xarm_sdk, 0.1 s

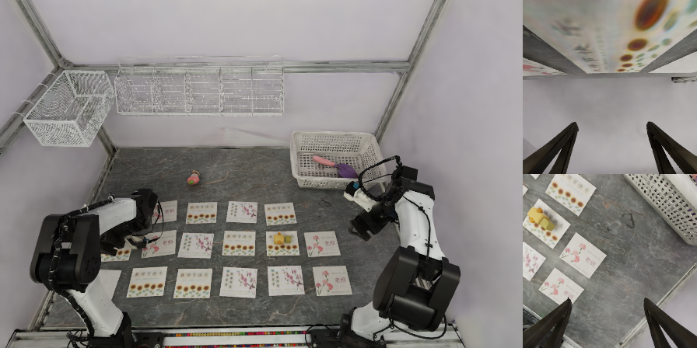R 299 -376 142, 25 22 -94, 64 -76 -1, 91. L 291 437 87, -2 87 -49, -100 -1 2, 91. Camera -109 -56 883, 63 -2 -78, -2 -100 1
right.set_servo_cartesian([298.5, -376.5, 142.4, -179.4, -19.6, 40.0])
right.set_gripper_position(844)
left.set_servo_cartesian([290.6, 436.5, 87.1, 177.7, 60.5, -91.3])
left.set_gripper_position(843)

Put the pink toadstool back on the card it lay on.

right.set_servo_cartesian([298.3, -376.6, 142.2, -179.5, -19.5, 40.0])
right.set_gripper_position(850)
left.set_servo_cartesian([291.7, 437.9, 86.4, 179.0, 60.9, -89.7])
left.set_gripper_position(849)
